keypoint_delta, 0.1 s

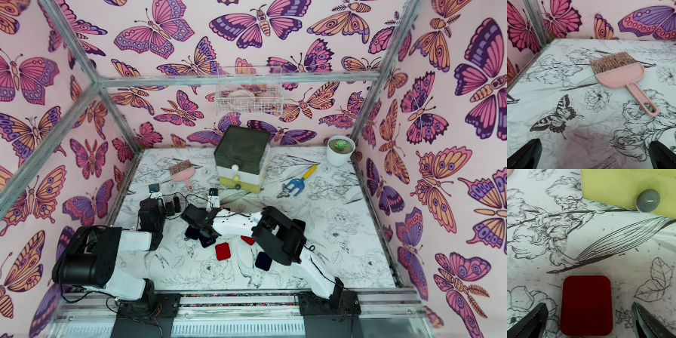R -168 843 454, 0 70 71, 100 1 -1, 76. L -395 807 503, -19 37 91, 98 6 18, 92. Camera 895, -2 78 63, 100 2 0

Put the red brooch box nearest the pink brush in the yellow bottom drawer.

R495508498506501501497499501
